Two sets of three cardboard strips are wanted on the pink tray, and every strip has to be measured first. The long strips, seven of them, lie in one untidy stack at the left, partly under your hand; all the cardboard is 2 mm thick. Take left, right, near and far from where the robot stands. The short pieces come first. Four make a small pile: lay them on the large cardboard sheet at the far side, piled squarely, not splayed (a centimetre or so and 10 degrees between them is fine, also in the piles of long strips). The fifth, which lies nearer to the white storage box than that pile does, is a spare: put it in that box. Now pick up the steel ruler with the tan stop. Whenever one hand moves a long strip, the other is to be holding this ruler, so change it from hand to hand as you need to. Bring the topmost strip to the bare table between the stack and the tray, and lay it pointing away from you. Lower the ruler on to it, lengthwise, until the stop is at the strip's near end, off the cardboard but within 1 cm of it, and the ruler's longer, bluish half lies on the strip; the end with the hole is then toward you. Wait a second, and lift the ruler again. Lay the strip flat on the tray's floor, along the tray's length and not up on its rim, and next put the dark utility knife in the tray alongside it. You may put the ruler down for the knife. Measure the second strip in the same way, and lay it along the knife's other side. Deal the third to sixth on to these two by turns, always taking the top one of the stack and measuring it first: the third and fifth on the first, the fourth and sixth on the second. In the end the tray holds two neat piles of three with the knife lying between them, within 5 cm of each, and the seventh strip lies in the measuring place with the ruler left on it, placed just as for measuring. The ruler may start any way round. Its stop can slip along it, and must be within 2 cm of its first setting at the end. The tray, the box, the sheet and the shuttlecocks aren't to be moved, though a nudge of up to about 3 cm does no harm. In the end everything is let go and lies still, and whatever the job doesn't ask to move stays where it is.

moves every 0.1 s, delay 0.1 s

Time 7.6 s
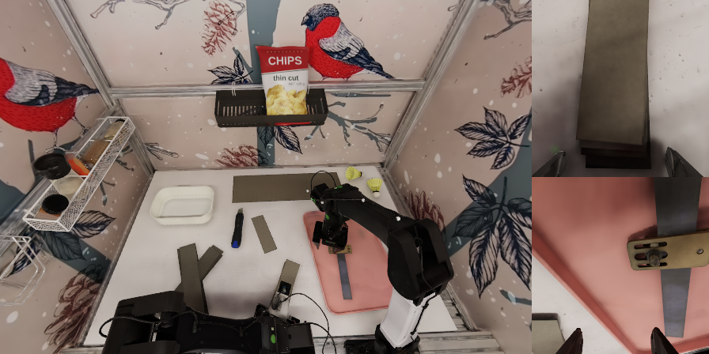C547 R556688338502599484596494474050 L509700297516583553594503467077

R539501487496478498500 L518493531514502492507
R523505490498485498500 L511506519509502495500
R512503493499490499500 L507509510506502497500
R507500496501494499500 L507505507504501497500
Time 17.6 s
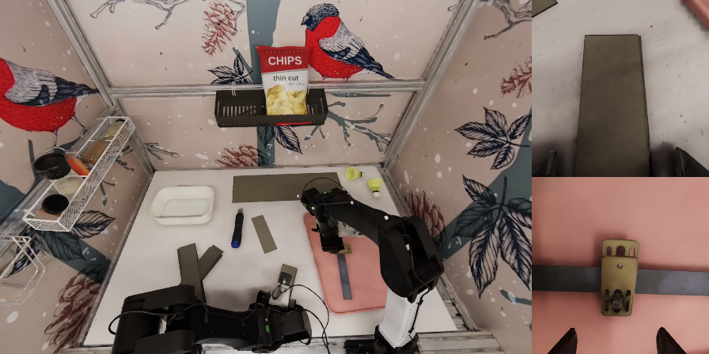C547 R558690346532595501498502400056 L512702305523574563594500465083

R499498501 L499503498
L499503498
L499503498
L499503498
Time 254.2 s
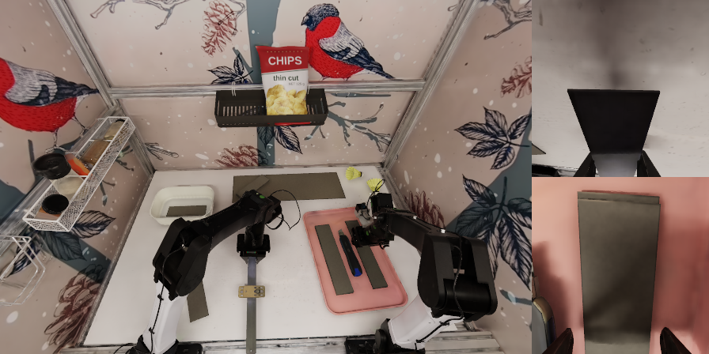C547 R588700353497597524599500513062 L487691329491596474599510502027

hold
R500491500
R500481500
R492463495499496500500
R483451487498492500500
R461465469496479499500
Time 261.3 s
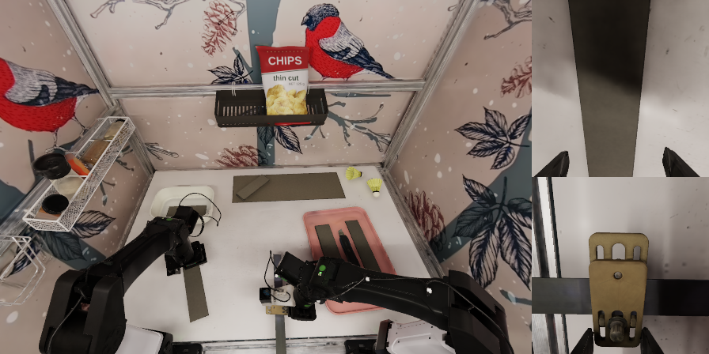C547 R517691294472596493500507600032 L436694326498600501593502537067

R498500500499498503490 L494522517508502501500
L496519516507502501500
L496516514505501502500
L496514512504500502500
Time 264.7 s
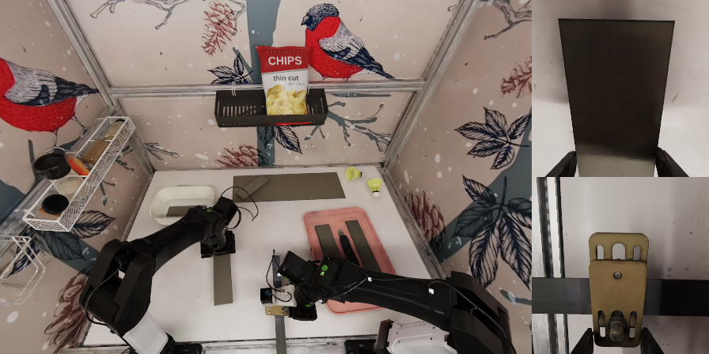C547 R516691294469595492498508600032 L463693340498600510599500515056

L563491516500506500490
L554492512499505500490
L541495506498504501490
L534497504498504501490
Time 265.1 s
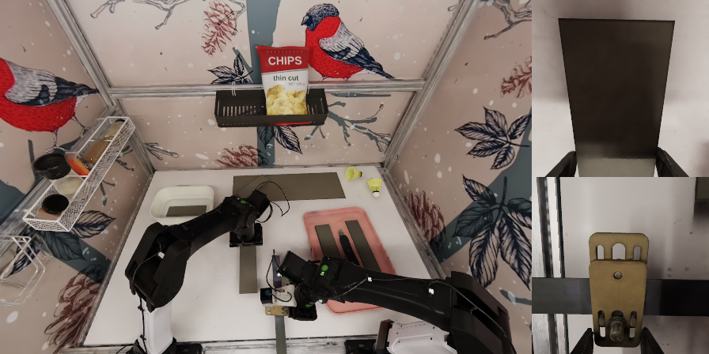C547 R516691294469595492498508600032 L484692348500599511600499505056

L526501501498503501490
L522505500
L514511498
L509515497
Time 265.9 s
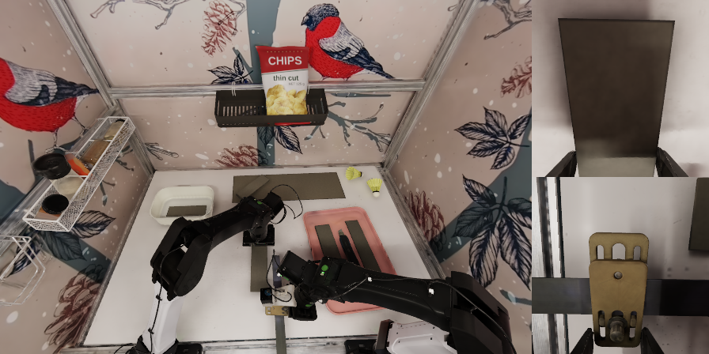C547 R516691294469595492498508600032 L493699350500600510600500501056

L503510495
L503509495
L503506495
L503504495
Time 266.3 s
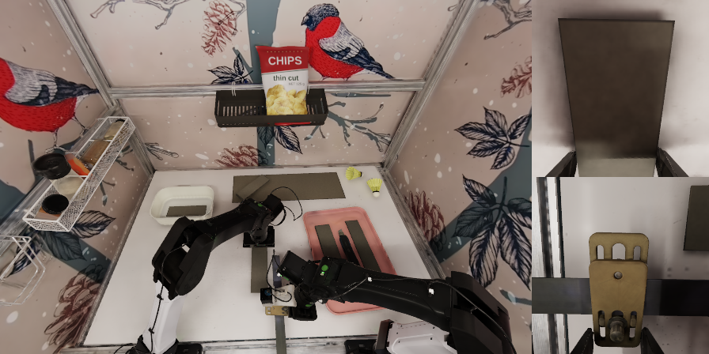C547 R516691294469595492498508600032 L493702350500599510600500501056

L503502495
L503502495
L503502494
L502502494
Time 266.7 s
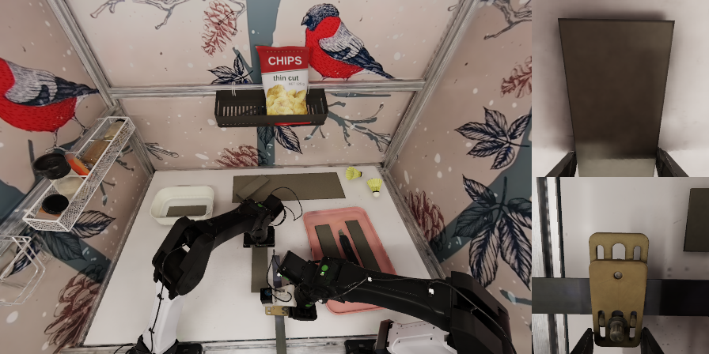C547 R516691294469595492498508600032 L493702350500599510600500501056

L502501495
L501500496
L501500498
L500499498
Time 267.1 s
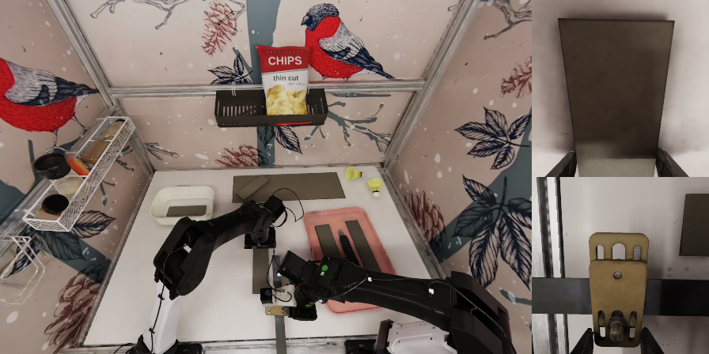C547 R516691294469595492498508600032 L494702349500599510600500502056

hold
hold
hold
hold
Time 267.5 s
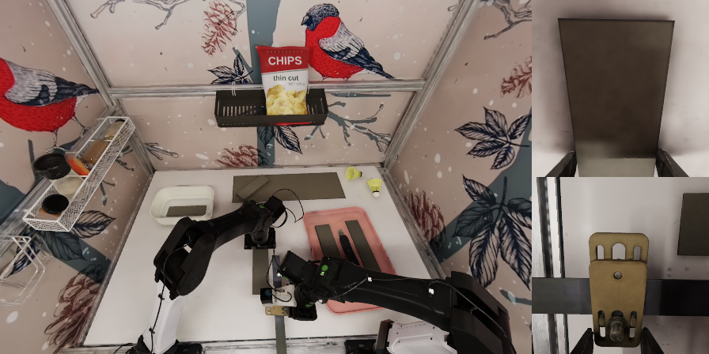C547 R516691294469595492498508600032 L494702349499600509600500502056

hold
L501499501500500500519
L501499501500500500519
L501499501500500499513
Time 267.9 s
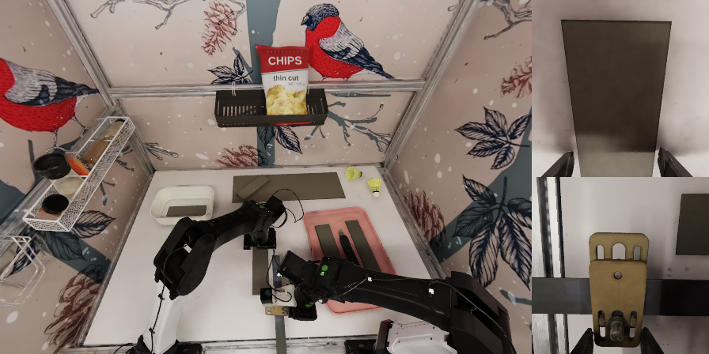C547 R516691294469595492498508600032 L494702349499600509600501502066

L502499502
L502499502
L502499502
R492501505 L502488502
R484502510499500500490 L501478501
R469504520498500499490 L500466500500500500509
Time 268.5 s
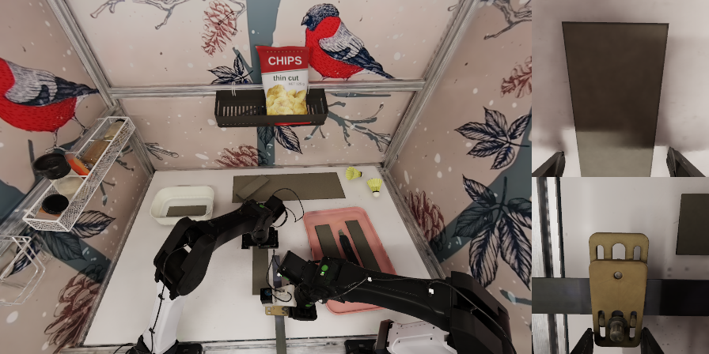C547 R516691294470595492498508600032 L494701349499600509600500502073

R456505528498499500490 L499457498500500500509
R460509524 L497460497500501500506
R471513515499498502490 L496466495
R484513506499498502490 L495475494
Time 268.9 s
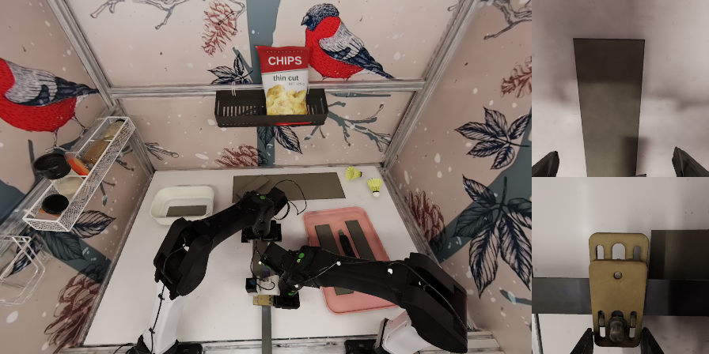C547 R506695302473596490499510599032 L495692350499600509600501502082

R487511504499498503490 L496480495
R488508503500498504490 L497482497
R490509502500498503490 L499483499
R492512501499498502490 L500483500503501498500
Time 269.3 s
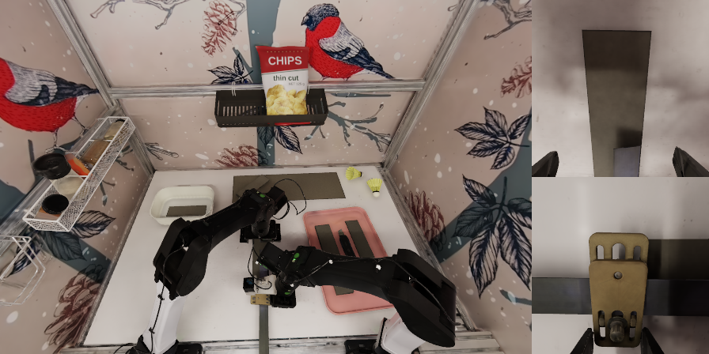C547 R504697303471595491499509600032 L494691349498600507600502502083

R495514499 L500485500503500498500
R496512498 L500490500
R496509498 L500497500
R495507498 L500502500
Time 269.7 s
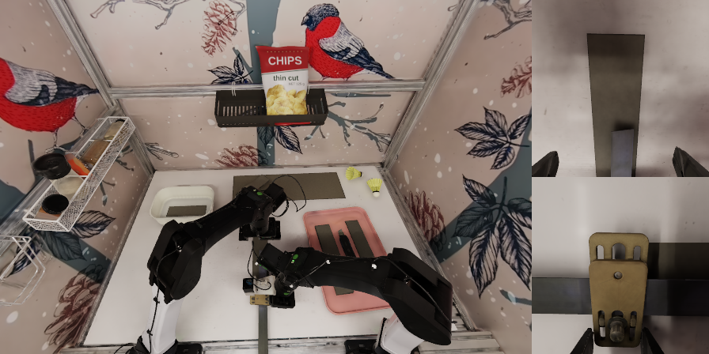C547 R504699303472595491499509600032 L494687349500599510600500502083

R495508497499498501490 L500503500
R496509495500498501490 L500503500
R497509494 L499503500
R497507496 L499503500
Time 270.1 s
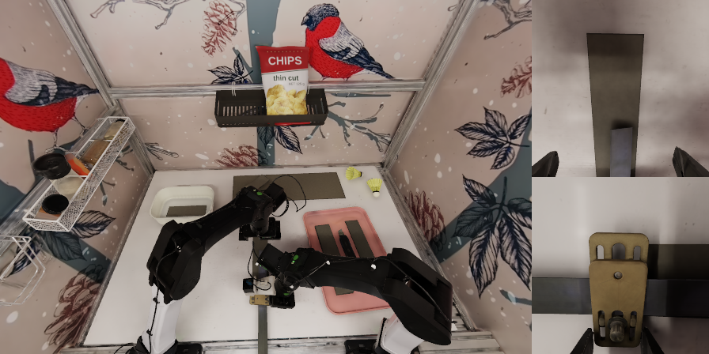C547 R504700303471595491499509600032 L494687349500599510600500502083

R495504498 L499503500
R494503498 L499503500
R495503498 L499503500
R495503498 L500503500
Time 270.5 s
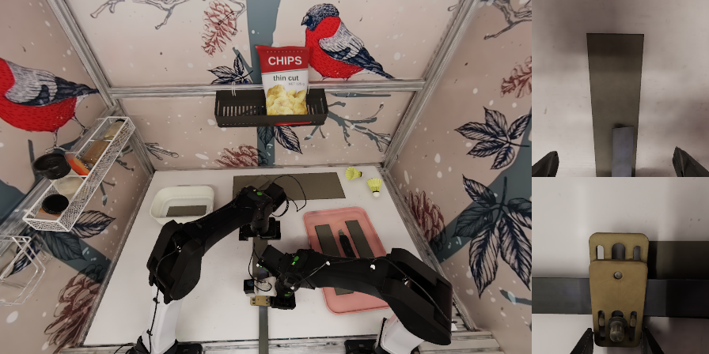C547 R505700303471595491499509600032 L494687349500599510600500502083

R496503497 L499503500
R497504497 L500503500
R498503498 L500503500
R499502499 L500503500
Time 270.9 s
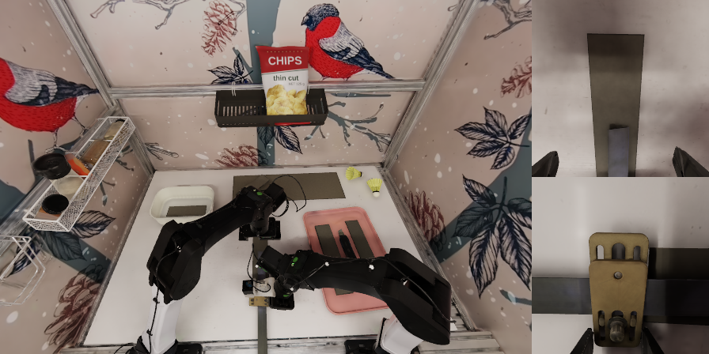C547 R503701302470595491498508600032 L494687349500599510600500502083

L500503500
L500503500
L499503499
L499503500
L499503499
L499503499
L499502499
L499502499
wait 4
R501501498
R501501498
R501501498
hold
R501501497
R501500495
R501500496
R501501496
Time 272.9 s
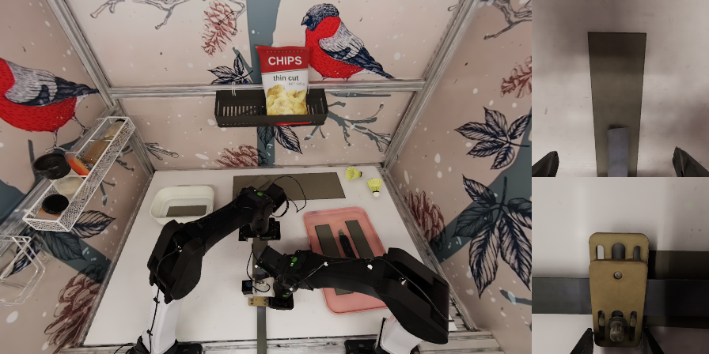C547 R503701302470595491498508600033 L494687349499600510600500502083

R502501496
R502501496
R502501496
R502501497
R503501497
R503501497
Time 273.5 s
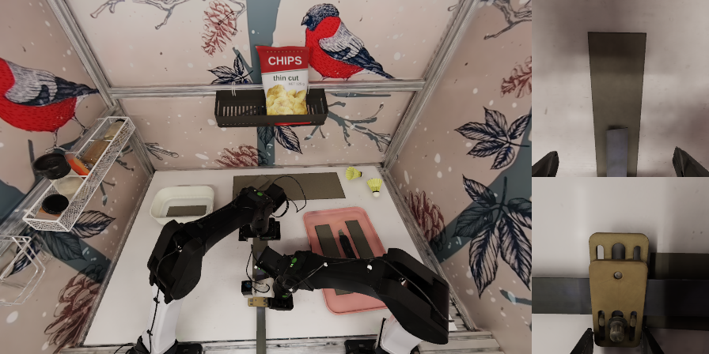C547 R503701302470595492498508600033 L494687349499600510600500502083

R503500497
R502499498
R501499498
R501499498
R501499498500500500490
R501499499501500500490
hold
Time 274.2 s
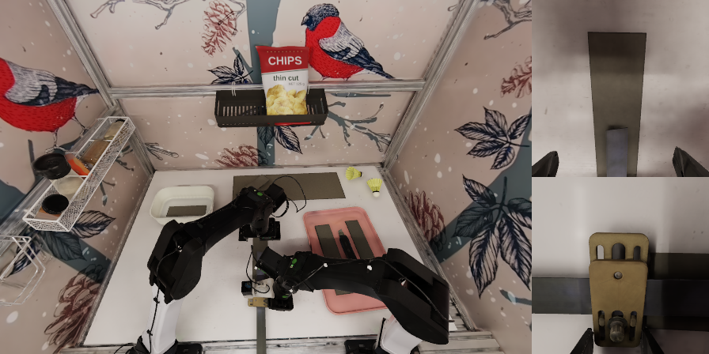C547 R503701302470595492498508600033 L494687349499600510600500502083

hold
R501499500501500500520
R501499500501500500520
R500498502502501500515
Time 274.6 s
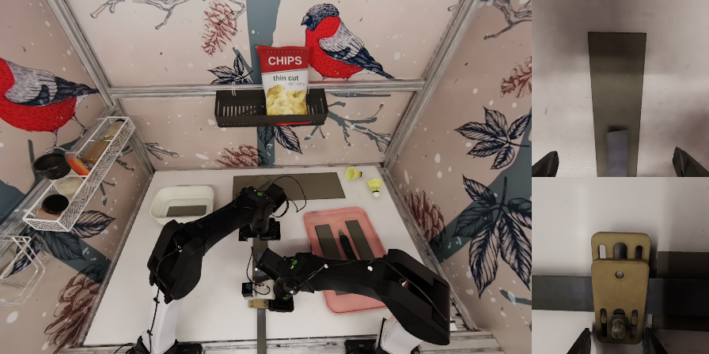C547 R503702300470595490497509600043 L494687349499600510600500502083

R499498509503502500500
R499498509504502500500
R499498509504502500500
R499498509504502500500
R499498508503502500500
R499498507503501501500
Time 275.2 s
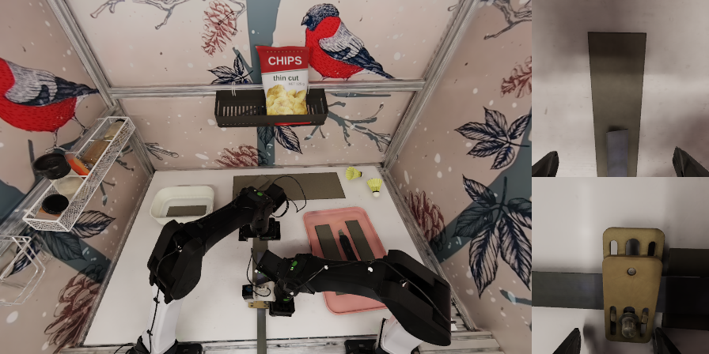C547 R504702300471595490497510599051 L494687349499600510600500502083

R498498506
R497498504
R497498503
R496498502
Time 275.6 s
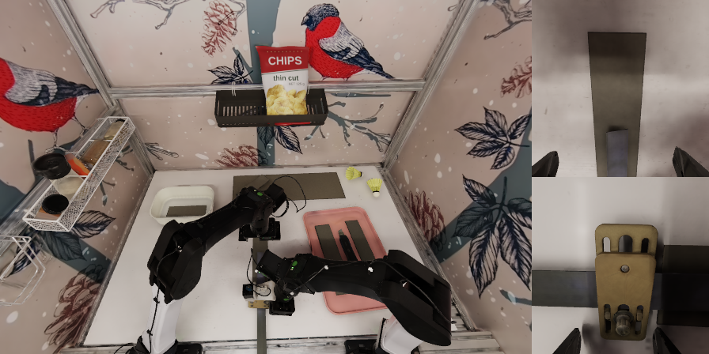C547 R504702300472596492497508600051 L494687349499600510600500502083

R496497501
R496497501
R497498501
R497498500
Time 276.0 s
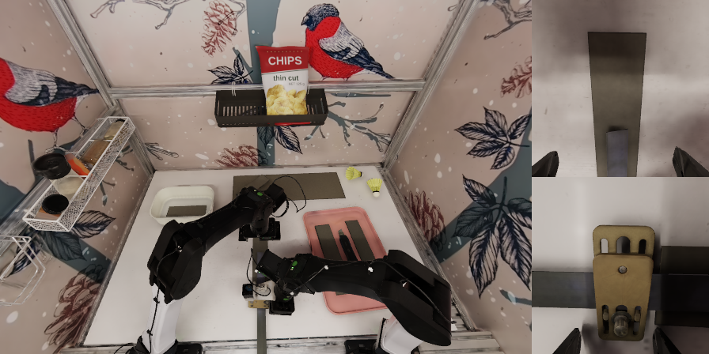C547 R504702301472596492497507600051 L494687349499600510600500502083

R498498500
R499498500
hold
hold
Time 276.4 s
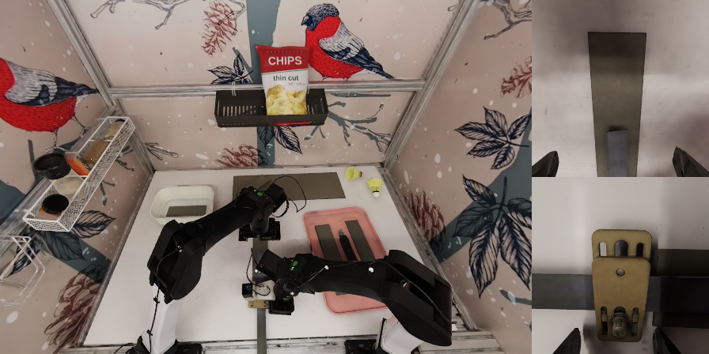C547 R503701301471595493497507600051 L494687349499600510600500502083

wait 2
R500491499 L493496500
R501482499 L487492500
R504467499 L473483500
R507456499 L462472502
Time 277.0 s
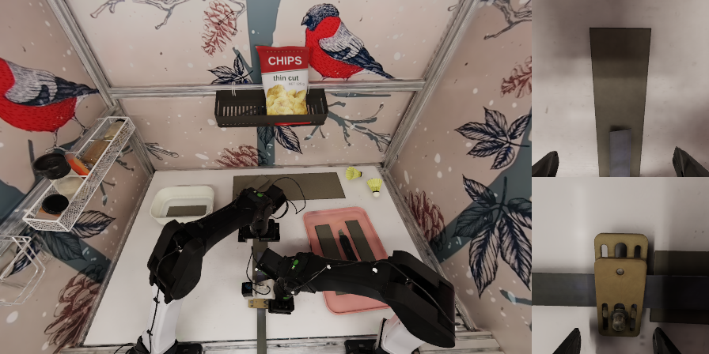C547 R503698301469595493497506600051 L492689348498600508600502502083

R522454498498500497510 L458464502502500498500
R535458496497500496510 L463460502503501497500
R545469493497500494513 L475468499502503497500
R546477491496499493508 L483478496501503498500
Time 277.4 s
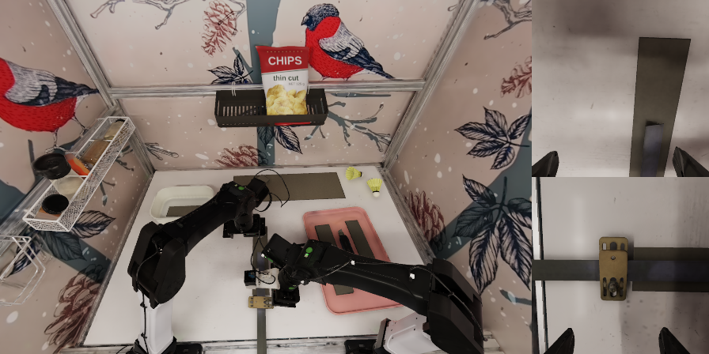C547 R506682304465594496498504600062 L481682350498600509600502504083

R536487491496498493507 L490486495500503498500
R526493492496497494500 L494489496
R516499493496497495500 L497488498
R509500493497498497500 L498486499502500497500
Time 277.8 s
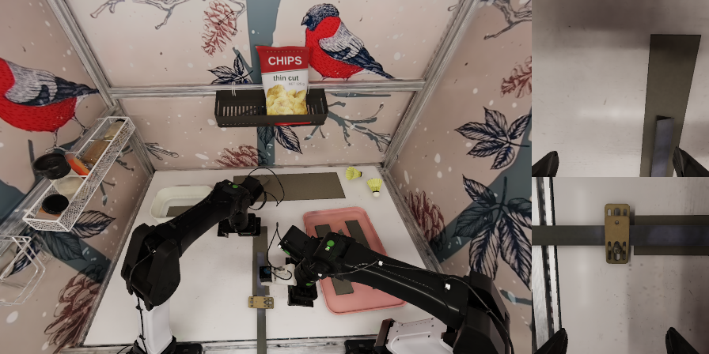C547 R516676303468595494498505600070 L477681349497600508600503501083

R505500495498499498500 L499486499502500497500
R503500496 L499486499502500497500
R503501496 L499488499501500497500
R503501496 L499492499
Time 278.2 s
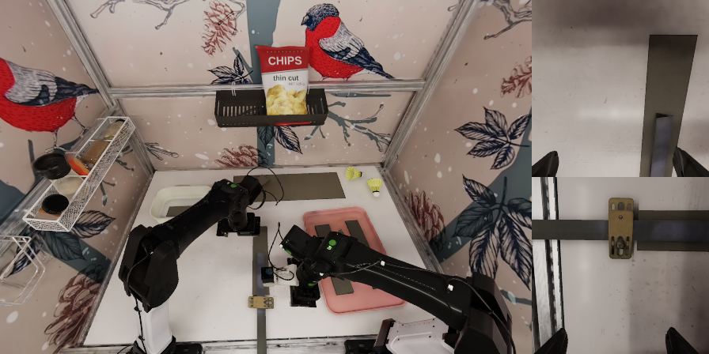C547 R517676302469595493498506600070 L477678349499600509600501501083

R502501497 L500497499
R501501498
hold
hold
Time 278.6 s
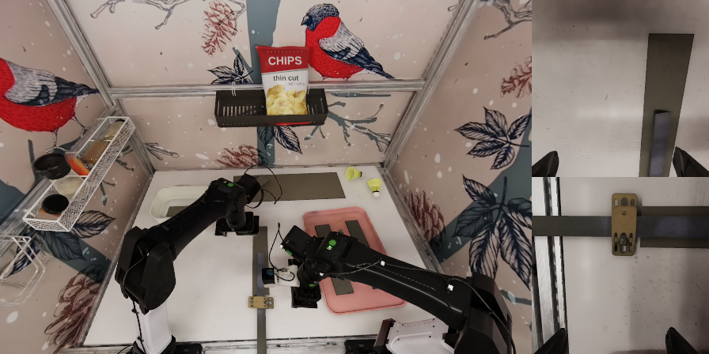C547 R518676302470595492498507600070 L477677348500600509600500501083

hold
hold
hold
hold
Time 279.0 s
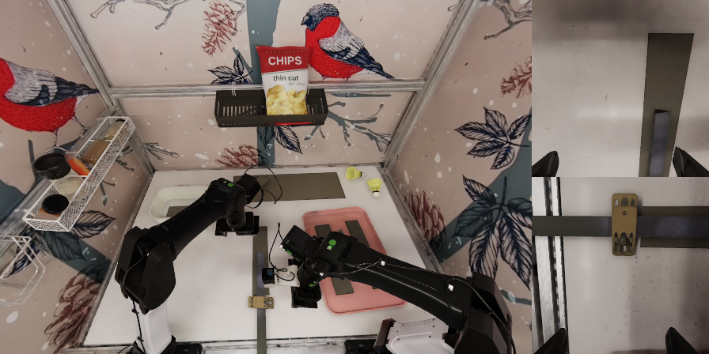C547 R518676302470595492498507600070 L477677348500600509600500501083

hold
hold
hold
hold
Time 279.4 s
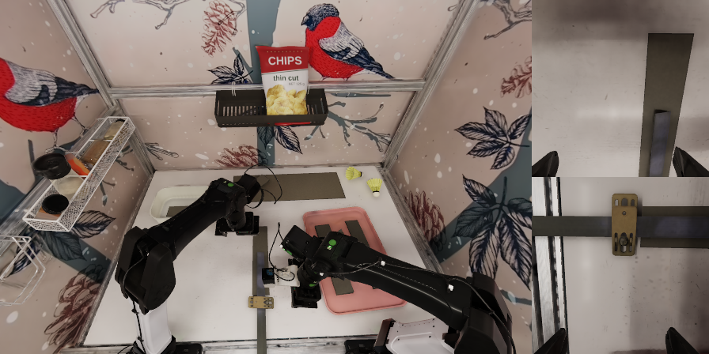C547 R518676302470595492498507600070 L477677348500600509600500501083

hold
hold
hold
hold
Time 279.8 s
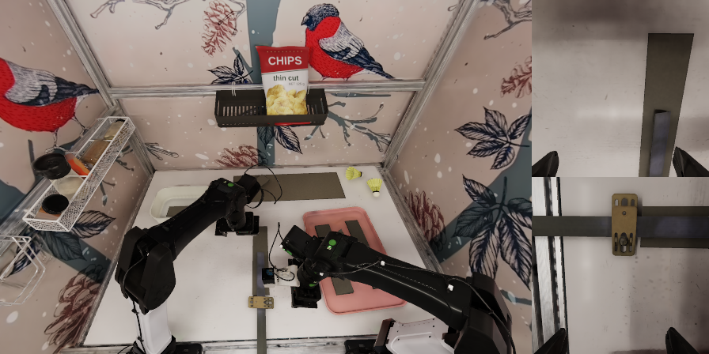C547 R518676302470595492498507600070 L477677348500600509600500501083

hold
hold
hold
hold
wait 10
done
